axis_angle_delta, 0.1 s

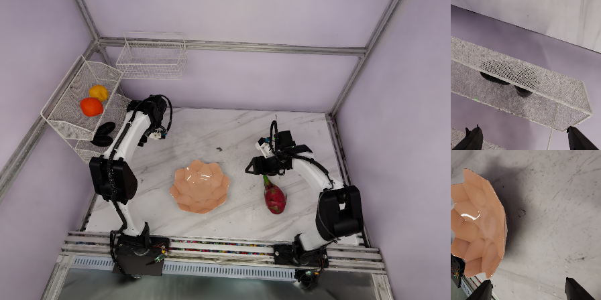R 291 -116 135, 11 64 -76, 30 -75 -59, 63. L 370 387 237, 17 73 -67, -95 -7 -31, 71. Camera -182 -20 975, 56 2 -83, 5 -100 1

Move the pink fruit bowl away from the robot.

right position: -0.5 5.6 -2.2; rotation: 0.17 0.94 0.29 15.6; gripper: 5.7
left position: -2.2 -1.4 1.0; rotation: -0.58 -0.66 0.47 25.4; gripper: 7.5
